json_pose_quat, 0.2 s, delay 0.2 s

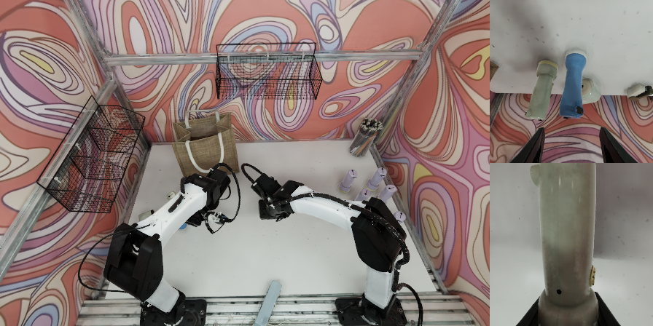R 312 -12 73, 28 11 -95, 9 -99 -8, 45. L 282 282 145, 21 56 -80, -97 21 -11, 56. Camera -94 65 882, 63 1 -78, -1 -100 -2
{"right": {"position": [0.312, -0.012, 0.073], "rotation": [0.048, -0.988, -0.039, -0.145], "gripper": 0.045}, "left": {"position": [0.282, 0.282, 0.145], "rotation": [0.275, -0.608, 0.728, 0.157], "gripper": 0.056}}

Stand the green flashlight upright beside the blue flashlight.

{"right": {"position": [0.296, 0.005, 0.105], "rotation": [0.168, -0.947, -0.201, -0.184], "gripper": 0.000}, "left": {"position": [0.265, 0.238, 0.167], "rotation": [0.271, -0.539, 0.797, 0.013], "gripper": 0.057}}
